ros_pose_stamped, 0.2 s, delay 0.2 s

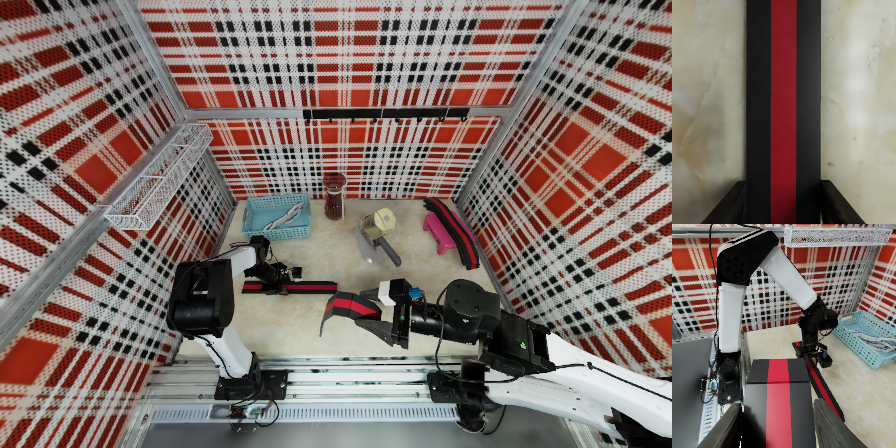R 110 5 343, 23 94 -24, 97 -24 -1, 49. L 300 252 14, 0 -42 -91, -100 0 0, 49. Camera -43 58 798, 64 1 -77, 1 -100 0
right_pose: {position: {x: 0.1096, y: 0.0048, z: 0.3429}, orientation: {x: -0.622, y: -0.483, z: -0.484, w: 0.381}}
right_gripper: {position: 0.0492}
left_pose: {position: {x: 0.3002, y: 0.2524, z: 0.0142}, orientation: {x: 0.692, y: -0.689, z: 0.154, w: 0.151}}
left_gripper: {position: 0.0492}

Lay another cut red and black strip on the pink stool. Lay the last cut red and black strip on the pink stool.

right_pose: {position: {x: 0.1099, y: 0.0060, z: 0.3424}, orientation: {x: -0.621, y: -0.484, z: -0.485, w: 0.381}}
right_gripper: {position: 0.0363}
left_pose: {position: {x: 0.3041, y: 0.2552, z: 0.0162}, orientation: {x: 0.692, y: -0.690, z: 0.160, w: 0.140}}
left_gripper: {position: 0.0385}
